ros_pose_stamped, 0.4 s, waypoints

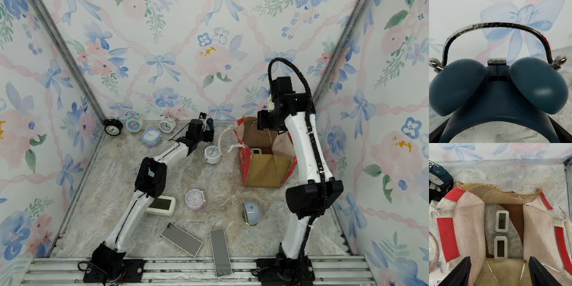R 438 -260 301, 50 1 -87, -2 -100 -2, 65. L 671 -6 27, 84 -31 -45, -34 -94 1, 88. Camera -115 -43 877, 63 -1 -78, -1 -100 1
right_pose: {position: {x: 0.4385, y: -0.2600, z: 0.3005}, orientation: {x: -0.966, y: 0.013, z: -0.259, w: 0.008}}
right_gripper: {position: 0.0648}
left_pose: {position: {x: 0.6710, y: -0.0056, z: 0.0269}, orientation: {x: 0.840, y: -0.145, z: 0.515, w: 0.093}}
left_gripper: {position: 0.0878}

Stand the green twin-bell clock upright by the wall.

right_pose: {position: {x: 0.3486, y: -0.2394, z: 0.2905}, orientation: {x: -0.975, y: -0.005, z: -0.224, w: 0.008}}
right_gripper: {position: 0.0776}
left_pose: {position: {x: 0.6710, y: -0.0056, z: 0.0309}, orientation: {x: 0.843, y: -0.143, z: 0.511, w: 0.092}}
left_gripper: {position: 0.0724}
